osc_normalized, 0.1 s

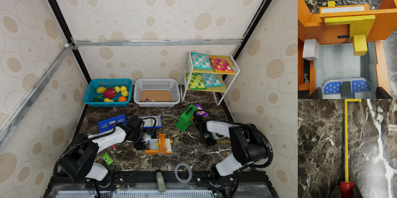R 216 -355 23, -2 -55 -83, -99 -9 8, 16. L 192 68 60, -2 -59 -81, -100 3 0, 65. Camera -122 65 875, 64 0 -77, 0 -100 0

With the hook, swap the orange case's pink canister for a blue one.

[0.001, -0.002, -0.017, -0.003, 0.004, -0.006, 1.00, 0.000, 0.000, 0.000, 0.000, 0.000, 0.000, -0.41]
